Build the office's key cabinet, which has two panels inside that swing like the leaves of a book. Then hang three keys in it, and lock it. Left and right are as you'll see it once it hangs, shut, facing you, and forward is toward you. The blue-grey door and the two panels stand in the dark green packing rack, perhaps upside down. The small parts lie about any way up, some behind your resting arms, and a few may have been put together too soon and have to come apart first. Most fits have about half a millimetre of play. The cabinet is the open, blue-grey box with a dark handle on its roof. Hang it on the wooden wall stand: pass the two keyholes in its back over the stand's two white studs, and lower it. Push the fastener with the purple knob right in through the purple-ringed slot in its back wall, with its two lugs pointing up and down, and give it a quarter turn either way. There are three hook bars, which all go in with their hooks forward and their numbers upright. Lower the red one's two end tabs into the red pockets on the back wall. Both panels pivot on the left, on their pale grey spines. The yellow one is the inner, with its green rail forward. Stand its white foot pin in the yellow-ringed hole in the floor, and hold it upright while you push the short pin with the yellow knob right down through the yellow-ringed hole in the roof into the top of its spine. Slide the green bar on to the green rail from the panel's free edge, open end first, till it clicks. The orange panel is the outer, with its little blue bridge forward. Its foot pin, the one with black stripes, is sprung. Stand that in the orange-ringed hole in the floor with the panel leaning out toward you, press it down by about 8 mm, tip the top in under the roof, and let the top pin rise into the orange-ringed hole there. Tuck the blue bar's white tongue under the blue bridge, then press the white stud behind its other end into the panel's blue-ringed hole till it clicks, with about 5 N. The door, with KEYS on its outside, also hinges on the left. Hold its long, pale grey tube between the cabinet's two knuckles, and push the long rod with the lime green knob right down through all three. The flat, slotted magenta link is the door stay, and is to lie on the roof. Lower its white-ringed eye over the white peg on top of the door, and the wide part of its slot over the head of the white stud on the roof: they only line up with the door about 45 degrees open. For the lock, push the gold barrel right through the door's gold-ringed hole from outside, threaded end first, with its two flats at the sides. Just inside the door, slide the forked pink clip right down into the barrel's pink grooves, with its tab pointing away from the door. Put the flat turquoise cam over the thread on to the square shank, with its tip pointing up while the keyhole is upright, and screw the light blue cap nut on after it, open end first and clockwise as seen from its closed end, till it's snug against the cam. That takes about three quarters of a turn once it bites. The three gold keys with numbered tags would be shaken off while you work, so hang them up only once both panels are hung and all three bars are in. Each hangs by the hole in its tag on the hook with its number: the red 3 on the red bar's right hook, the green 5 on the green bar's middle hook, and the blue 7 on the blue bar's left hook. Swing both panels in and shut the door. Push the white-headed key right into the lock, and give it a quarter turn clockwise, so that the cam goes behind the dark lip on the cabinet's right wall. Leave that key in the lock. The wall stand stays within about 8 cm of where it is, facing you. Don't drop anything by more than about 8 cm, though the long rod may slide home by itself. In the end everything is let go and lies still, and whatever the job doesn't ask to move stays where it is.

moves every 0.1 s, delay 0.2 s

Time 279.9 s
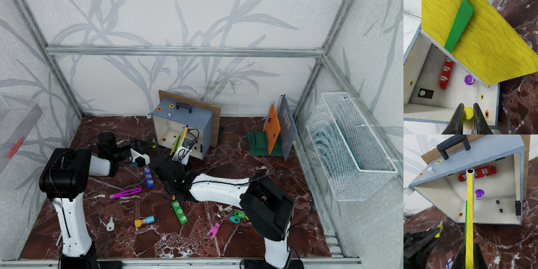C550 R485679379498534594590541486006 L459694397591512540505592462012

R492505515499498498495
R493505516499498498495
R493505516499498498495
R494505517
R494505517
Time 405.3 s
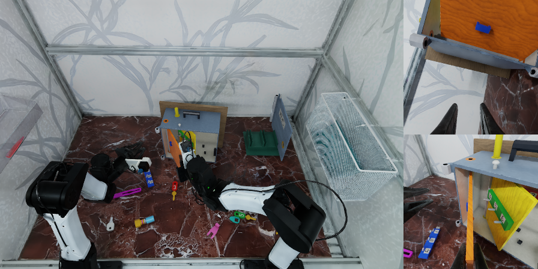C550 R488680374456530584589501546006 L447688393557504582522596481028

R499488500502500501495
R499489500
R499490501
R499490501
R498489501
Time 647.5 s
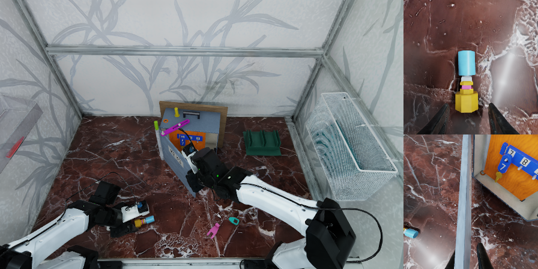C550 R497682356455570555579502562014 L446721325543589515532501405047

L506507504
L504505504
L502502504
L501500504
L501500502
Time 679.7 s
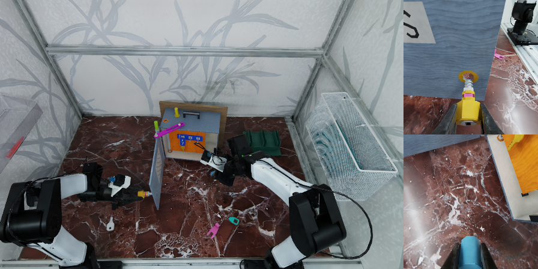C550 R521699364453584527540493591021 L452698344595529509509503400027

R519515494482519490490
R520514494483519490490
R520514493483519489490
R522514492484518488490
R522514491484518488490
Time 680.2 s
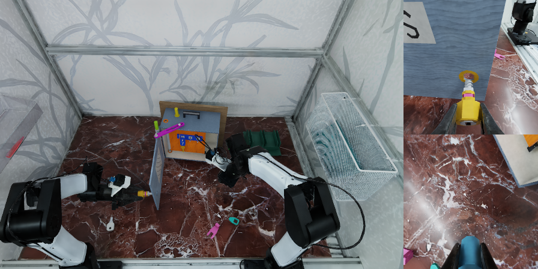C550 R529705362470594518560503580021 L452698344595529509509503400027

R523514490485518487490
R524514490485518486490
R522515493488516487490
R520516497490515488490
R514518497492510492490
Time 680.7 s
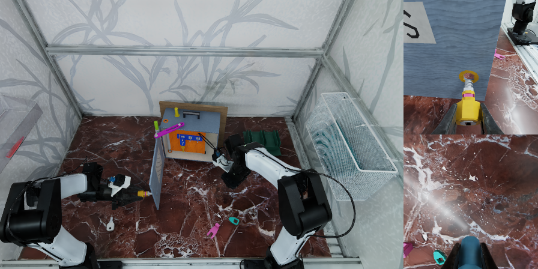C550 R537710359490599507576503565021 L452698344595529509509503400027

R507518498494506496490
R502516499496503499490
R500515498497502500490
R499515497497501500490
R499515495496501500490
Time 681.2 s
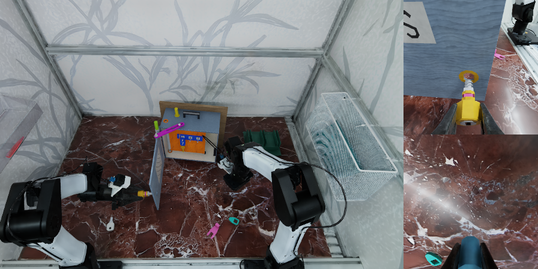C550 R541715359497600502581501558021 L452698344595529509509503400027

R499515495496501500490
R499515494496500500490
R499515494495500500490
R499513494496500500490
R499510495496500500490
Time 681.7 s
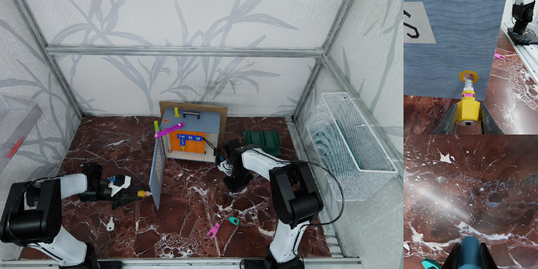C550 R542719358498600501582501558021 L452698344595529509509503400027

R499507495497500501490
R498506496497500501490
R498506496497500501490
R498505496497500500490
R499505496497500500490
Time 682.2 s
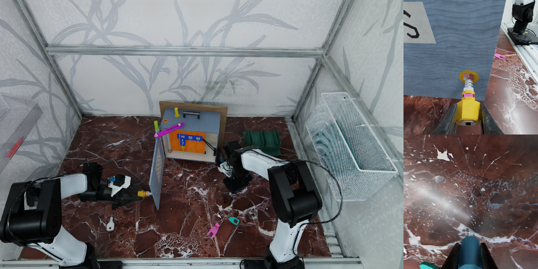C550 R542720358498600501582501558021 L452698344595529509509503400027

R499503497
R498501498
R498500499
R498500499
hold
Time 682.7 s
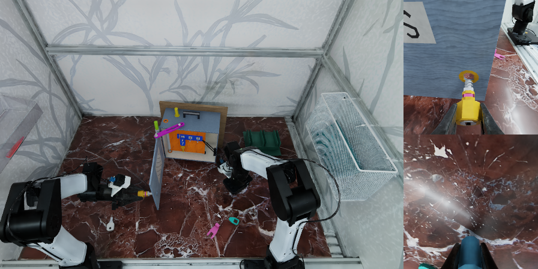C550 R542722358498600499582502557021 L452698344595529509509503400027

hold
R499502500
R499504500
R499506500
R499508500
R500509500
R500509500
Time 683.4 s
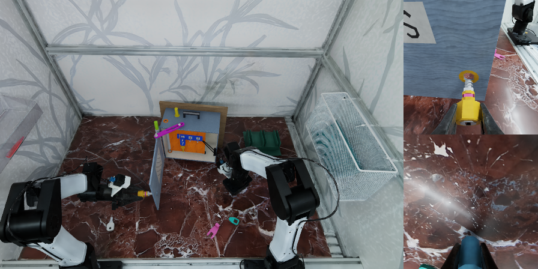C550 R542723357498600498582503557021 L452698344595529509509503400027

R500506500
R500503501
R500500500
hold
R500499500
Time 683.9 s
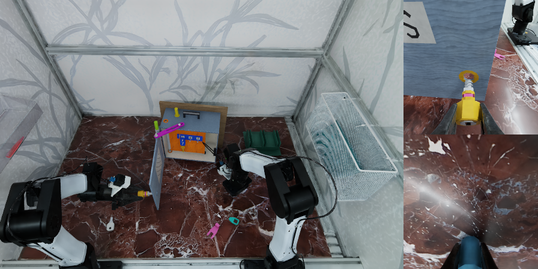C550 R542725357498600497582503557021 L452698344595529509509503400027

R500498500
R500497500
R500496500
R500496500
R500496501501500500519
R500496501501500500519
R500496501501500500516
R500496501
R500496501
R500496501
R500497501
R500497502
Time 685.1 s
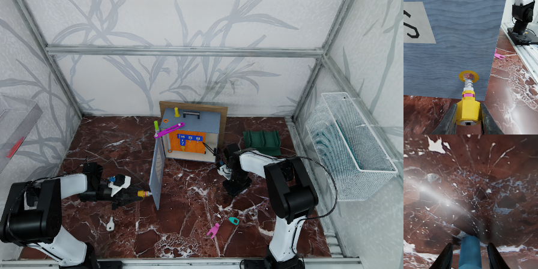C550 R542725357498600497582503557038 L452698344595529509509503400027

R500497502
R500497502
R500498501
hold
hold
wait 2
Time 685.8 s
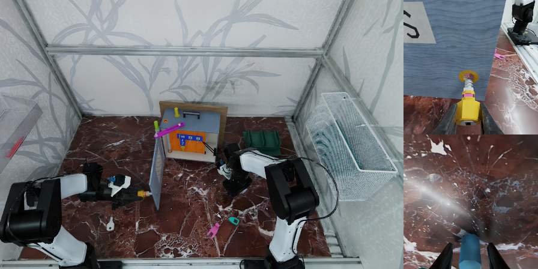C550 R542724357498600498582503557038 L452698344595529509509503400027

R501494498499500500500
R502489495497500499500
R503479493496500499500
R503472493496500499500
R497470493497506500500
R492471492498512502500
R489480487497518502500
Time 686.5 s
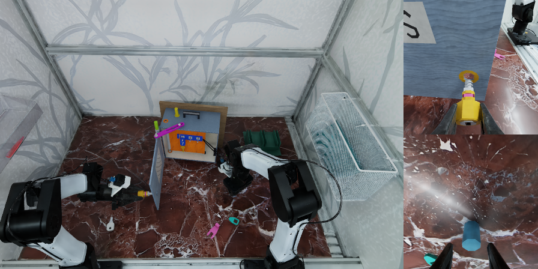C550 R542716356499600496583503556038 L452698344595529509509503400027

R487488482496522503500
R485493479494524503500
R486496478494525503500
R487499477493526502500
R488500476493526502500
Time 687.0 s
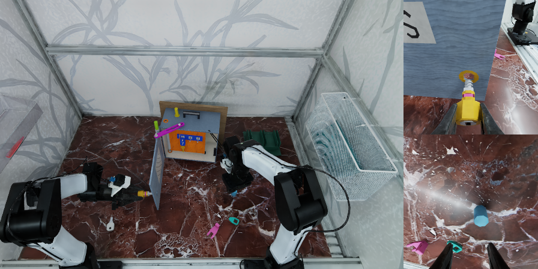C550 R538710352495600496594506534038 L452698344595529509509503400027

R488501476493526501500
R489501476493526501500
R489500476493526501500
R490500477493526501500
R490501477492526501500
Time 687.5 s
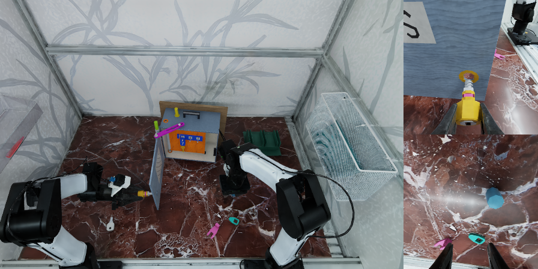C550 R534708345492599493600509504038 L452698344595529509509503400027

R490501477492526500500
R490502477492526500500
R490501476492526500500
R490501476491527500500
R490501477491527500500
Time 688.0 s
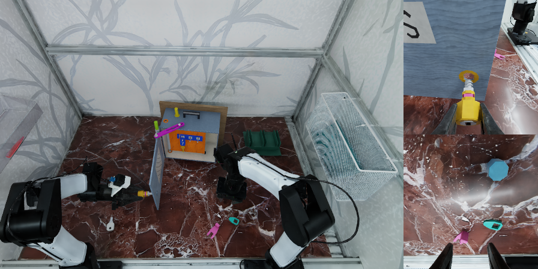C550 R530707339488599490596509473038 L452698344595529509509503400027

R490501477490526499500
R490502476490526499500
R489503477491524500500
R489504478492522501500
R492504484494515501500
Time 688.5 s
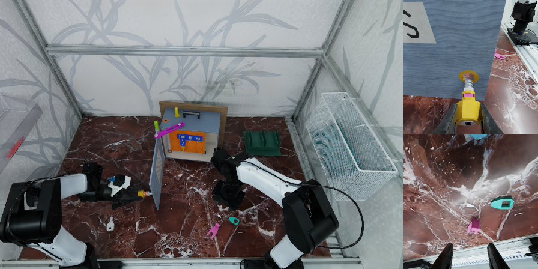C550 R526706332483598486583506444038 L452698344595529509509503400027

R494508489496509500500
R496511492497504499500
R497514491498502499500
R498514492
R498514493498500499500
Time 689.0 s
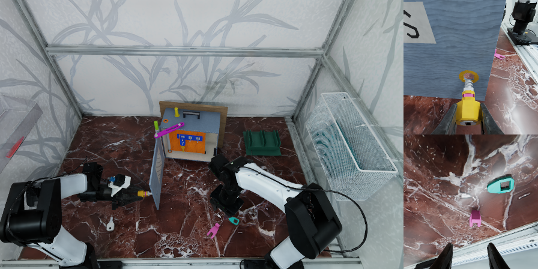C550 R524708328481597485575504434038 L452698344595529509509503400027

R498512494
R498512494
R499511494
R499509495
R499507496
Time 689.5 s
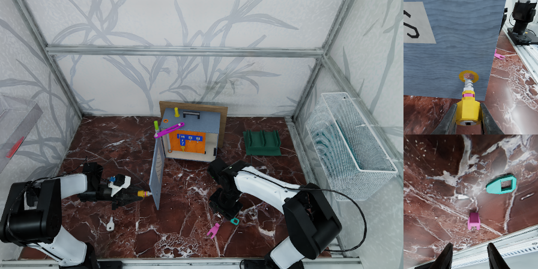C550 R524710326482597484575503434038 L452698344595529509509503400027

R499507496
R500507495497499499500
R500506495497499499500
R501506496497499499500
R501505496
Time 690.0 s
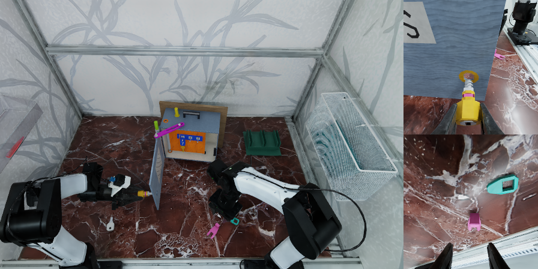C550 R523711326481597484575504434038 L452698344595529509509503400027

R501504498
R500502499
hold
hold
hold
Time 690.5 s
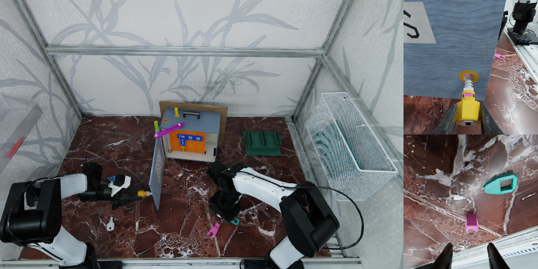C550 R523712325482597482575502434038 L452698344595529509509503400027

R499507498
R497514496
R496520494
R495519496
R495516500
R495510503503501501500
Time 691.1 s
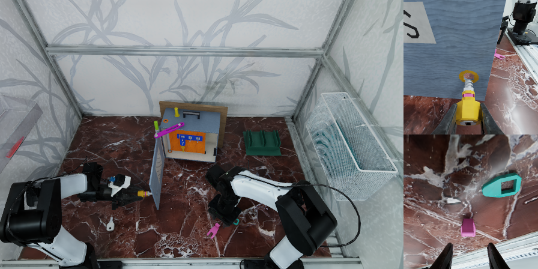C550 R523718322483597480576500436038 L452698344595529509509503400027

R495508503
R496508502
R498509501
R499510501
R498509501
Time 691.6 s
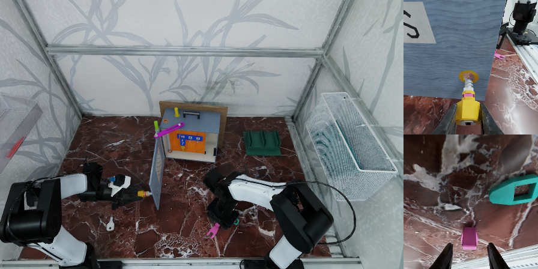C550 R522722322482597482577502436038 L452698344595529509509503400027

R498506502
R499504502
R499501503
R500501502
hold
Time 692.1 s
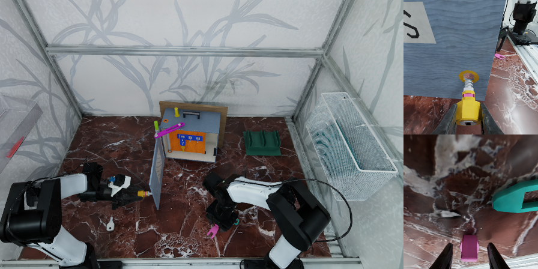C550 R521724322482597482577502436038 L452698344595529509509503400027

hold
R501501501500501499462
R501500501500501499462
R501500500500501500484
R501500500500500500485
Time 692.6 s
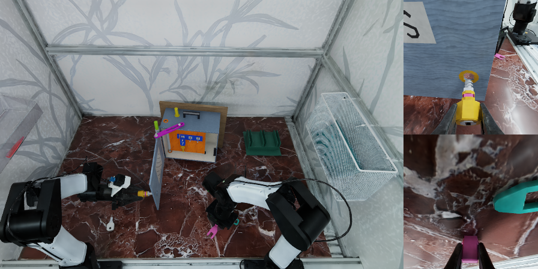C550 R521724322482597482576502435015 L452698344595529509509503400027

R501500500500500500485
R501500500500500500485
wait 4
R501488500
R501477499499499501490
R493471505503495507490
R481468514508490513490
R476472517511486518490
R474476517511484519490
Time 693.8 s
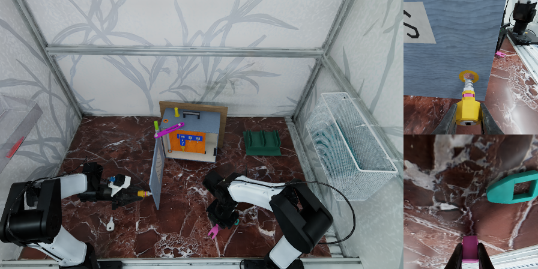C550 R520719322480597483578505437015 L452698344595529509509503400027

R474478518512483520490
R473477519514482521490
R473477519515481522490
R473476519516480522490
R475478517517480521490
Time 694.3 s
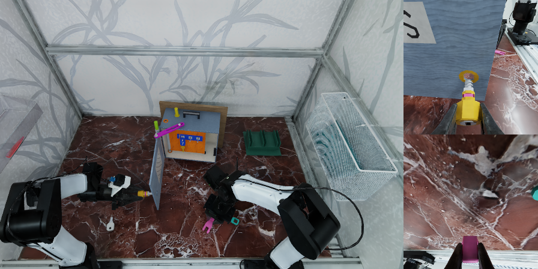C550 R514715326465593488585526454015 L452698344595529509509503400027

R476478515517480520490
R477478514518480520490
R477477515519481520490
R478477515519481520490
R478476515520481520490
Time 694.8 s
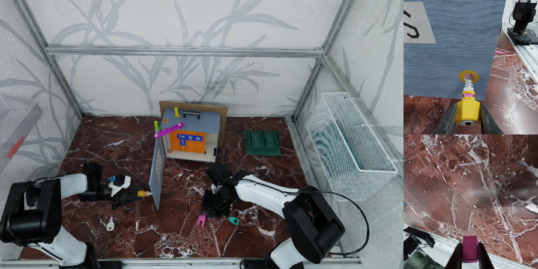C550 R508711330450586493585547478015 L452698344595529509509503400027

R478475515521481520490
R478474514522480520490
R479473514523480519490
R479472514524481519490
R480472514524481519490
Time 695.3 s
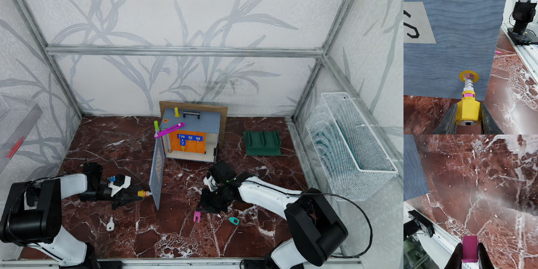C550 R504708333438578496578563505015 L452698344595529509509503400027

R480471513525481519490
R481470514525482518490
R481469512526482518490
R482468512526482518490
R483468512527482518490
